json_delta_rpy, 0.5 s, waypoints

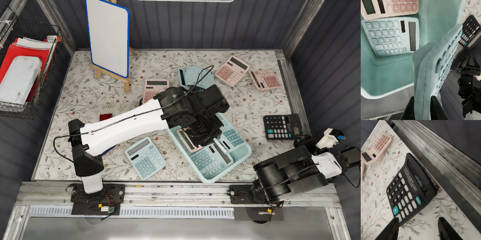R 191 -489 81, 77 -5 -63, -48 -69 -54, 47. L 138 -122 238, 0 -49 -87, 51 -75 42, 16. Camera -126 -18 870, 46 1 -89, 1 -100 0

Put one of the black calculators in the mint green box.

{"right": {"position": {"x": 30.8, "y": -15.3, "z": -33.7}, "rotation": {"roll": -3.8, "pitch": -3.1, "yaw": -0.8}, "grip": 0.54}, "left": {"position": {"x": -7.4, "y": 0.1, "z": -60.8}, "rotation": {"roll": 3.6, "pitch": -5.9, "yaw": -2.1}, "grip": 0.00}}
